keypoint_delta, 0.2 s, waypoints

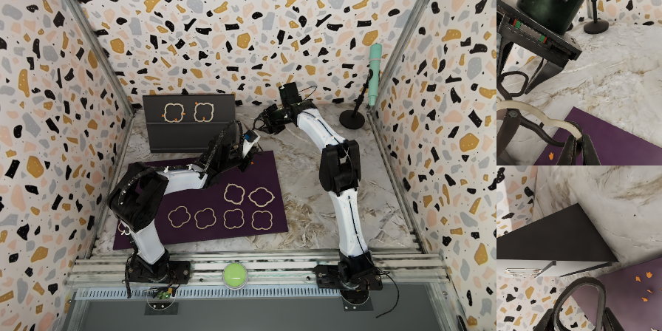R 30 774 729, -67 66 35, 40 71 -57, 39. L 7 766 593, 69 37 62, 62 15 -77, 5. Camera 928, -2 82 57, 100 2 0

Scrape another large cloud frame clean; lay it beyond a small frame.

R500504499513527474483472519 L502494501497486512502487504
